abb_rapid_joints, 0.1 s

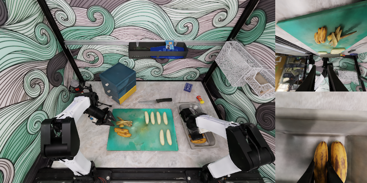R joints 14 93 44 -47 28 100, 232 -326 18, 4 -47 -88, -100 -10 1, 25. L joints 3 98 71 -75 42 -72, 265 206 129, -12 -67 -73, 98 -18 -1, 29. Camera -58 58 799, 65 0 -76, 0 -100 0
T_ROB_R: MoveAbsJ [13.5,93.1,44.1,-46.7,27.5,99.8], vmax, fine, tool0;
T_ROB_R: g_MoveTo 25.1;
T_ROB_L: MoveAbsJ [3.2,98.1,70.9,-75.2,41.6,-72.4], vmax, fine, tool0;
T_ROB_L: g_MoveTo 28.5;

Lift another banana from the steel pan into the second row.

T_ROB_R: MoveAbsJ [13.7,91.8,45.5,-49.3,27.6,100.1], vmax, fine, tool0;
T_ROB_R: g_MoveTo 23.8;
T_ROB_L: g_MoveTo 29.4;
